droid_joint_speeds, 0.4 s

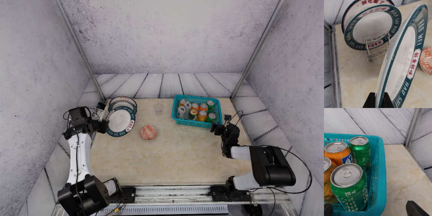R joints -2 83 20 46 5 1, 384 -334 130, 95 -13 -29, -13 -99 0, 88. L joints 25 68 63 -44 28 33, 321 371 251, 73 -18 -66, -30 -95 -7, 6. Camera -139 55 875, 67 0 -75, -1 -100 -1

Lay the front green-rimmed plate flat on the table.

[0.00, 0.00, 0.00, 0.00, 0.00, 0.00, 0.00, 0.26, -0.10, -0.35, -0.05, 0.25, -0.34, 1.00]
